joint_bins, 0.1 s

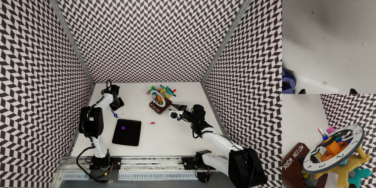R joints 10 64 25 23 -35 -67, 315 -147 187, 68 70 -24, 52 -23 82, 37. L joints -6 106 78 -47 2 -39, 396 252 70, 24 -8 -97, 50 -84 20, 46. Camera -120 56 881, 63 1 -78, 0 -100 -2

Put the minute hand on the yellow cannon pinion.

128 128 128 128 128 128 102 131 129 132 119 128 126 128
